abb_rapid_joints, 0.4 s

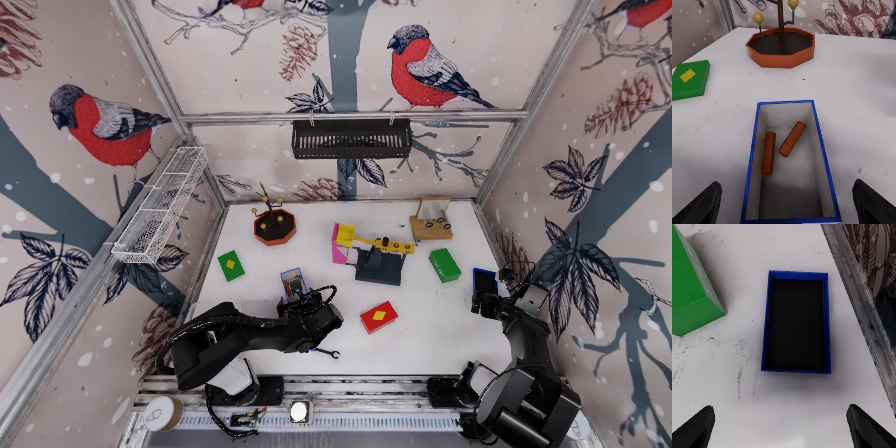R joints -37 60 26 -21 -14 -19, 237 -429 76, 60 -15 -79, -23 -97 1, 89. L joints -57 87 28 -7 -63 -61, 258 181 75, 85 33 -40, 35 -94 -4, 87. Camera -121 34 899, 64 2 -77, 1 -100 -2
T_ROB_R: MoveAbsJ [-36.6,59.9,26.4,-20.8,-13.6,-18.7], vmax, fine, tool0;
T_ROB_R: g_MoveTo 89.4;
T_ROB_L: MoveAbsJ [-57.2,87.1,27.6,-7.1,-63.1,-61.3], vmax, fine, tool0;
T_ROB_L: g_MoveTo 87.4;

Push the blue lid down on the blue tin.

T_ROB_R: MoveAbsJ [-39.8,63.4,24.1,-13.4,-14.5,-18.5], vmax, fine, tool0;
T_ROB_R: g_MoveTo 90.1;
T_ROB_L: MoveAbsJ [-57.3,85.6,28.2,-7.1,-64.1,-61.9], vmax, fine, tool0;
T_ROB_L: g_MoveTo 87.7;
